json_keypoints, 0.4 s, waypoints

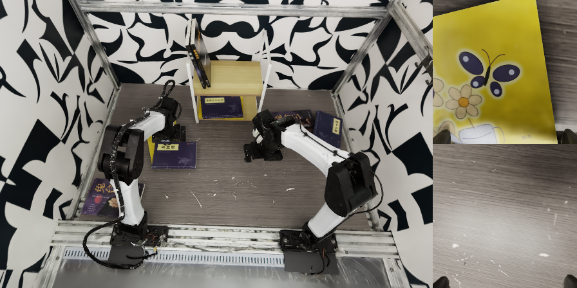R 285 -125 95, 5 15 -99, 16 -98 -14, 89. L 408 243 26, 24 4 -97, 11 -99 -1, 90. Camera -125 38 904, 50 0 -86, 3 -100 2
{"right": {"points": [278.6, -142.6, 213.5, 276.3, -71.6, 102.4, 293.9, -178.5, 87.6]}, "left": {"points": [379.1, 238.5, 142.4, 413.8, 188.3, 25.5, 401.9, 297.5, 26.6]}}

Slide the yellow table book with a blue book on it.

{"right": {"points": [278.5, -142.6, 213.7, 276.2, -71.2, 102.6, 294.1, -178.9, 87.7]}, "left": {"points": [312.4, 255.1, 135.3, 354.5, 221.4, 14.9, 300.2, 316.7, 19.2]}}
